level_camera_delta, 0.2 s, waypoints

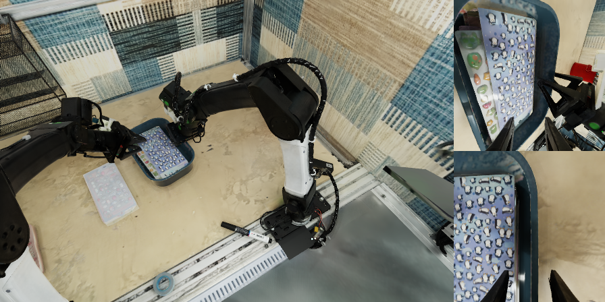R -158 645 515, -37 90 23, 78 17 60, 45. L -265 586 448, 58 68 45, 53 -73 43, 32. Camera 701, 0 81 58, 100 0 0

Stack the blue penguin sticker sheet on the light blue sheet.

R500500500500500500501 L504510500499500502513
